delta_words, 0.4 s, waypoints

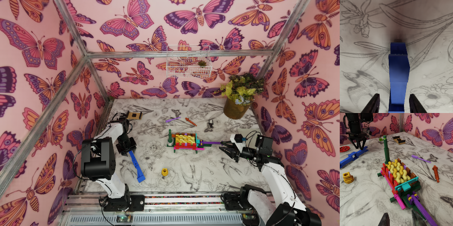R 263 705 350, -84 28 47, 49 0 87, 25. L -252 835 372, 7 99 -14, 85 2 53, 40. Camera 885, -1 78 63, 100 2 0

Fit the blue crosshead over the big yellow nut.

R right 0 tipaway 0 open 1 L right 1 down 25 away 5 tipaway 2 open 1
